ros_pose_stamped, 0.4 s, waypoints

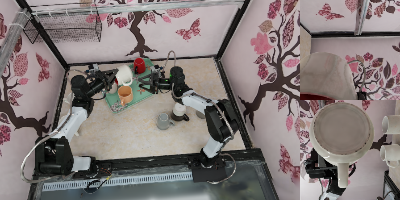R 357 10 275, 15 99 -2, -3 -2 -100, 44. L 397 129 324, 63 -77 1, -2 0 100, 8. Camera -130 -11 956, 49 -2 -87, -7 -100 -2
right_pose: {position: {x: 0.3570, y: 0.0096, z: 0.2746}, orientation: {x: -0.712, y: 0.064, z: -0.043, w: 0.697}}
right_gripper: {position: 0.0441}
left_pose: {position: {x: 0.3969, y: 0.1293, z: 0.3236}, orientation: {x: 0.665, y: 0.230, z: 0.245, w: 0.667}}
left_gripper: {position: 0.0085}

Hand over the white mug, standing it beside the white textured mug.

right_pose: {position: {x: 0.3461, y: -0.0443, z: 0.2783}, orientation: {x: -0.711, y: 0.052, z: -0.039, w: 0.701}}
right_gripper: {position: 0.0444}
left_pose: {position: {x: 0.3806, y: 0.1531, z: 0.2848}, orientation: {x: 0.762, y: 0.208, z: 0.206, w: 0.578}}
left_gripper: {position: 0.0004}
